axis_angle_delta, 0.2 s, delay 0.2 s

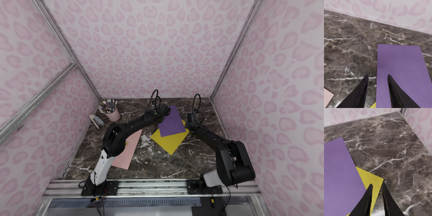R 392 -295 81, 65 -23 -72, -32 -95 1, 18. L 468 -20 94, 70 12 -70, 24 -97 6, 40. Camera -47 -60 802, 64 0 -77, -1 -100 0

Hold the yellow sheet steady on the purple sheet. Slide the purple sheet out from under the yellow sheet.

right position: 0.1 0.0 0.1; rotation: 0.35 -0.93 0.07 0.1; gripper: 1.7
left position: -0.4 0.0 -0.8; rotation: 0.68 0.73 -0.03 1.6; gripper: 4.0
